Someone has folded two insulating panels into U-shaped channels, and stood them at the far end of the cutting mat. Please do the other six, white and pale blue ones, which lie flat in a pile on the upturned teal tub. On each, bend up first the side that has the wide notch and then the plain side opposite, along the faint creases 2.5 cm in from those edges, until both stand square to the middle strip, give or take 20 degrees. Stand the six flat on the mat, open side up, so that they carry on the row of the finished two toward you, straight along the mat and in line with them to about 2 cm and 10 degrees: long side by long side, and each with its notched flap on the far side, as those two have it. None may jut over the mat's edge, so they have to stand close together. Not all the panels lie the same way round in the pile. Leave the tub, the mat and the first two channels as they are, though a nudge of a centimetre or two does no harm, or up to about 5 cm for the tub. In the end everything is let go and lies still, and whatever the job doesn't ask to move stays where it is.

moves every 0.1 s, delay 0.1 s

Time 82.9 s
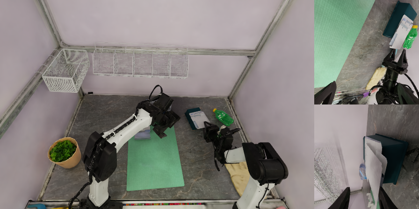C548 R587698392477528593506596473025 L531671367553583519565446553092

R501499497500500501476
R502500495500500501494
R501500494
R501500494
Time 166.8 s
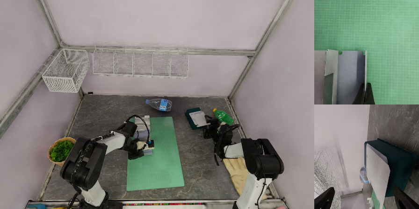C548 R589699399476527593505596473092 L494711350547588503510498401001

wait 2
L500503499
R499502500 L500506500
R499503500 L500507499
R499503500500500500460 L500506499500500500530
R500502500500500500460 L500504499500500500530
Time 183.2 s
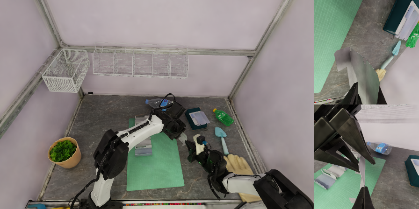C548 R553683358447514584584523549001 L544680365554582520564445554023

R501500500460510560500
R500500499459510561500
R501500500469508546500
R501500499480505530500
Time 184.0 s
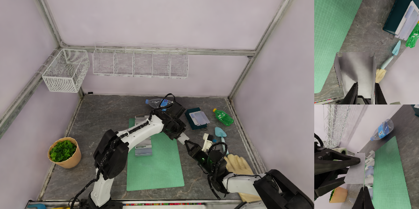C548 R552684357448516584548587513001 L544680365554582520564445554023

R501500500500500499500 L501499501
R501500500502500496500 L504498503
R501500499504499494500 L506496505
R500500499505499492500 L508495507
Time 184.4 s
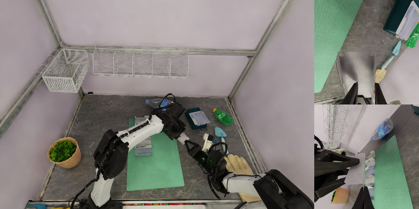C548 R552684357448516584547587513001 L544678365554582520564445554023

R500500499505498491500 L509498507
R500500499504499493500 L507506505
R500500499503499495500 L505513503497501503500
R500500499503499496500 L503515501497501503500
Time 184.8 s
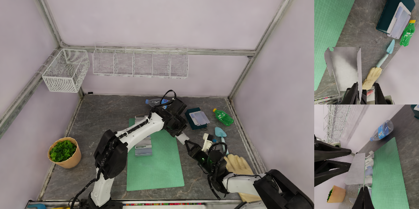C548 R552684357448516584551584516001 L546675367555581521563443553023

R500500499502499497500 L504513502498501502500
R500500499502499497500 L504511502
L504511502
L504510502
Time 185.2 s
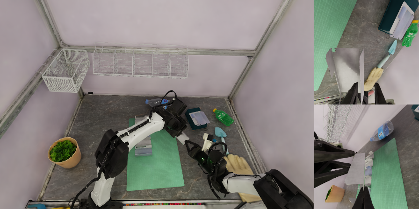C548 R552684357448516584553583517001 L546677367554582520564445554023

L503506502
L502501501
L502497501
L502497501
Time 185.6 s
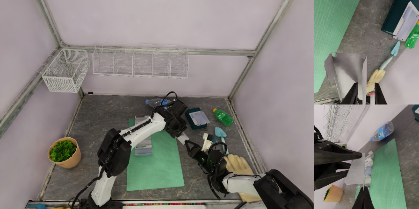C548 R552684357448516584554582518001 L546679367553583519565446554023

L501497501
L501499500
hold
hold
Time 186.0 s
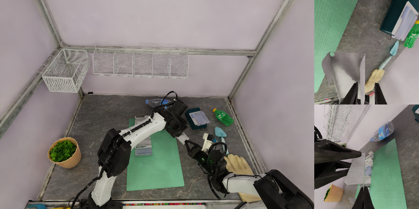C548 R552684357448516584554582518001 L547678367553582520564446554023

hold
L500500500500500500477
L500501500500500500477
L500500501500500500493
hold
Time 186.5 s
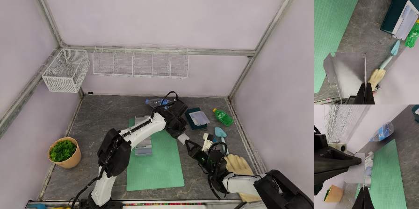C548 R552684357448516584554582518001 L546678367553583519565446553001

hold
hold
R501501499499500500540
R501501499499500500540
R509499487499500500525
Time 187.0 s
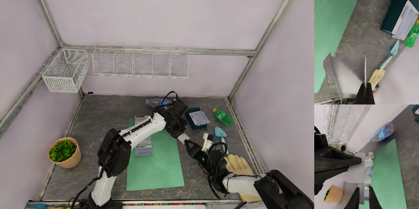C548 R552684357448515584554582518039 L547678367553582520565445553001

R517498474
R517498474
R524502488497503503540
R533512503492505505540
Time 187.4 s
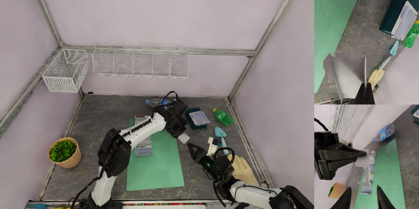C548 R557680350447511584551583521059 L547678367553582520565445553001

R539519507489507506534
R535516513490506509514 L499501499508513504500
R529514518491504511507 L499501499517527508500
R526514523492504511500 L499501499523536510500
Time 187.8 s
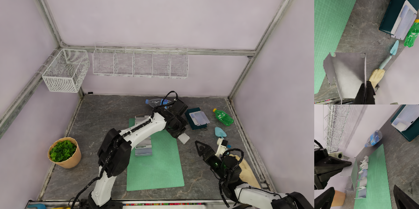C548 R571687354456518588547588505092 L547678367553582520569444545001

R523510528494504512500 L499501499527543512500
R520500534498504513500 L499501499530546513500
R520495538500505513500 L499501499530547513500
R519495539500505512500 L499501499531548513500
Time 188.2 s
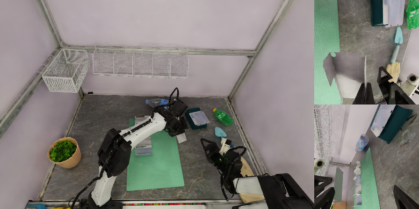C548 R580694362461524589537592491092 L547678368553583519584446500001

R519498540499506512500 L499501499531549514500
R518500540498506512500 L499501499531548514500
R518504541497507512500 L499501499531549514500
R517505542496507512500 L499501499532549514500
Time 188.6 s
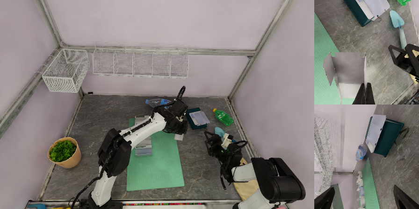C548 R586696373465524590526595485092 L547678369552583519578463449001

R517506543496507511500 L499501499531548513500
R514506545495508511500 L487501490522538513500
R510509545493508511500 L475501480513527514500
R508512543491508511500 L466502473506518514500
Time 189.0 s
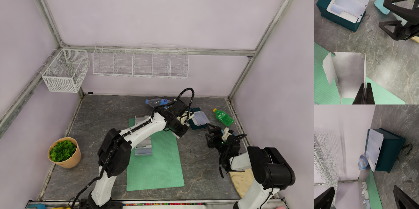C548 R589696387468522592514597481092 L546679368550585518555485418001

R505513533492507508500 L459497467503513513500
R503514524493505505500 L457491466503511512500
R501513517494504502500 L458491466502510511500
R500511513496503501500 L458496466501510512500
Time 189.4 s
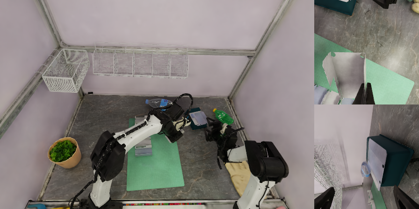C548 R590698395470525592507597476092 L535679359541590515547493412001

R500509509497502500500 L456501466500510513500
R500509506497502500500 L457504466499509513500
R500508505 L456505466499510514500
R500507506 L456505465499510513500
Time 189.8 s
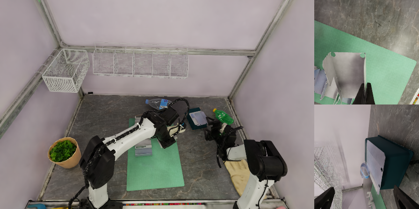C548 R590698396471526592506597475092 L525680351531594511541497409001

R500506506 L457506466498510513500
R500505504 L456509466498510513500
R501504502 L456512466497511513500
R501502501 L457514466497511513500
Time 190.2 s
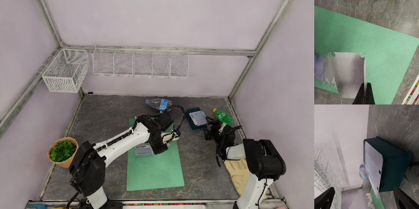C548 R590700397472527592506596473092 L514682343522597508534500406001

L459518467497512514500
L461522469497512513500
L462524471497511513500
L468530475496513513500
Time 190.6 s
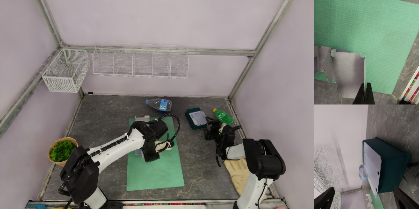C548 R590700397473527592506596473092 L504689335510599503525500403001

L474535480496514513500
L480536483496514512500
L485537490497510509500
L489533496498507506500
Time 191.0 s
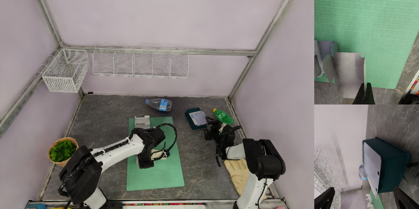C548 R590700397473527592506596473092 L499699331500600499515499401001

L492528500499505503500
L493519500499503502500
L492516501499503502500
L490513502499502503500
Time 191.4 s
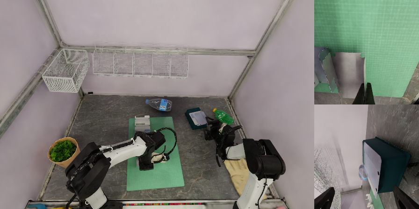C548 R590700397473527592506596473092 L500705333500600500512500401001

L489514501498502503500
L488513499497501503500
L488513499497501503500
L488512498497502504500
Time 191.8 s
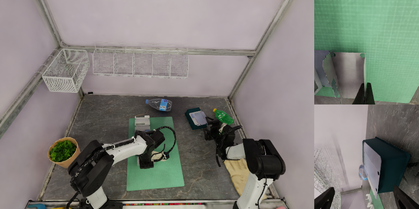C548 R590700397473527592506596473092 L500707336501600501512501401001

L488513497496502504500
L488511495497502504500
L489508494497501503500
L490506493497501503500
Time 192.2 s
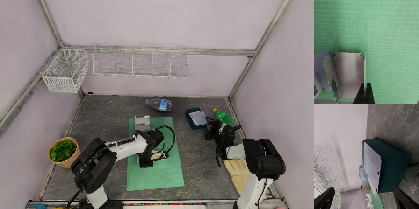C548 R590700397473527592506596473092 L500709338500600501512501401001

L489506492497501503500
L488506491496501504500
L488506491496501504500
L490505491497501503500
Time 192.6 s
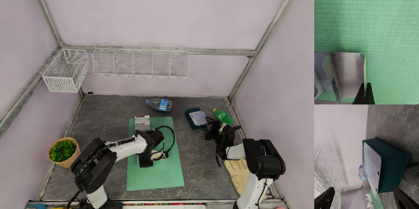C548 R590700397473527592506596473092 L499709338500600501511501401001

L492503492497501503500
L495501495
L498499498
hold
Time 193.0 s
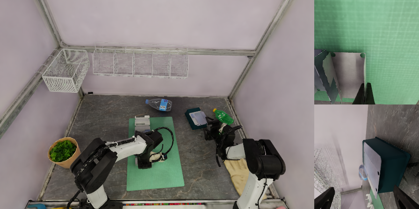C548 R590700397473527592506596473092 L497711336498600499510499401001

hold
hold
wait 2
R498502505 L501499504
R497503509 L500499506
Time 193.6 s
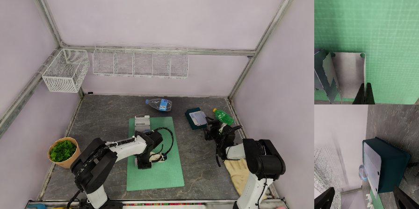C548 R590700397473527592506596473092 L497711336497600498510499401001

R496503509 L500499506
R496503508 L501500506
R496503507 L502501506
R497503508 L503502506
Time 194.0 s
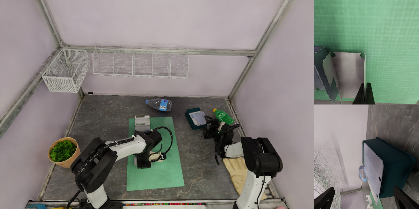C548 R589701400472527592506596474092 L496711336497600498511498401001

R498503506 L503501506
R499500503 L504500506
R500497501 L504499506
R501495500 L504499505
